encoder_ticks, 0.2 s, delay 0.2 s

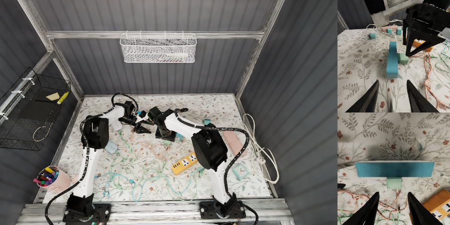R joints 39 119 94 -57 11 53, 352 -59 72, 21 -5 -98, -25 -97 0, 59. L joints -13 148 118 -62 70 92, 428 38 58, -25 -91 -34, -97 26 2, 58. Camera -124 -63 885, 63 -1 -78, -2 -100 0
2487,3400,3119,1403,2170,2649,59,1896,3735,3386,1343,2849,3096,58

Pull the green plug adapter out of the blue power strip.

2473,3446,3057,1505,2167,2635,60,1855,3719,3314,1517,2850,2984,58
